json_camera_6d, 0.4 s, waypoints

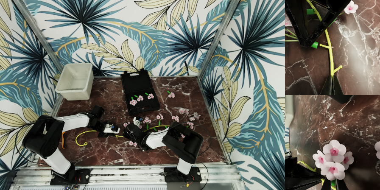R -109 231 889, -56 -4 83, 70 51 50, 9. L -185 256 887, 62 56 55, -20 79 -57, 4. Camera 880, 1 -60 -80
{"right": {"position": [-0.109, 0.231, 0.889], "rotation": [0.446, -0.858, 0.257, 0.699, 0.512, 0.499], "gripper": 0.009}, "left": {"position": [-0.185, 0.256, 0.887], "rotation": [0.758, -0.243, -0.605, -0.204, 0.793, -0.574], "gripper": 0.004}}

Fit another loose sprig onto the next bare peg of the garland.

{"right": {"position": [-0.105, 0.235, 0.893], "rotation": [0.450, -0.856, 0.255, 0.708, 0.516, 0.483], "gripper": 0.002}, "left": {"position": [-0.188, 0.272, 0.890], "rotation": [0.771, -0.253, -0.584, -0.219, 0.757, -0.616], "gripper": 0.000}}
